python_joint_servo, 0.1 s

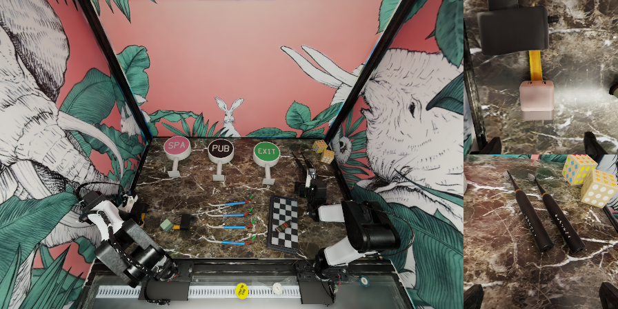R joints 2 90 22 40 13 -4, 376 -336 70, 85 -22 -47, -16 -97 18, 97. L joints 54 75 50 -58 9 54, 162 471 97, 20 0 -98, -5 -100 -1, 67. Camera -118 60 892, 64 -1 -77, 0 -100 1
right.servo_j([0.028, 1.573, 0.377, 0.694, 0.232, -0.069])
right.gripper.move(0.097)
left.servo_j([0.938, 1.312, 0.875, -1.009, 0.152, 0.948])
left.gripper.move(0.067)

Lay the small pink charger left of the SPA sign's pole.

left.servo_j([0.954, 1.323, 0.903, -1.064, 0.141, 0.975])
left.gripper.move(0.066)
